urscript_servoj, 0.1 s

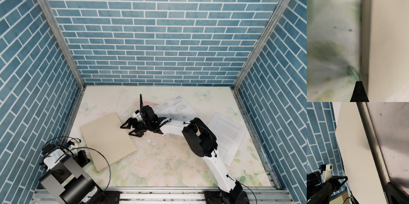R joints 46 137 95 5 -38 66, 345 199 50, 0 88 -47, -2 -47 -88, 81. L joints 51 75 33 -47 29 16, 174 386 30, 38 -30 -87, 47 -75 46, 0. Camera -130 55 896, 63 -1 -78, 0 -100 1
servoj([0.7981, 2.3989, 1.6644, 0.0899, -0.6668, 1.1462]) # right
rq_move(31) # right
servoj([0.8904, 1.3162, 0.5700, -0.8212, 0.5125, 0.2878]) # left
rq_move(255) # left

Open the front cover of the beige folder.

servoj([0.8065, 2.4194, 1.6748, 0.1160, -0.6601, 1.1532]) # right
rq_move(34) # right
servoj([0.8730, 1.3342, 0.5308, -0.7596, 0.5104, 0.2684]) # left
